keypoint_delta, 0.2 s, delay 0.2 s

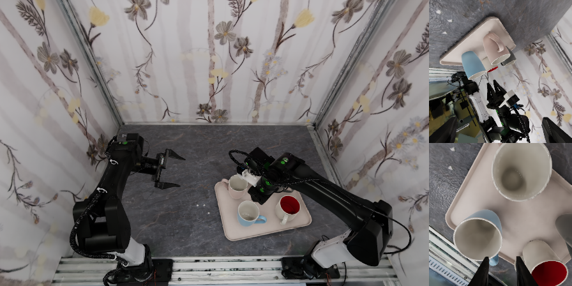R 173 730 345, -11 99 11, 70 0 72, 30. L -118 671 412, 88 47 9, 16 -46 87, 93. Camera 900, 2 77 64, 100 -2 0

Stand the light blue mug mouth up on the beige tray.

R504484496510501498504501492 L500500500501498504499502496
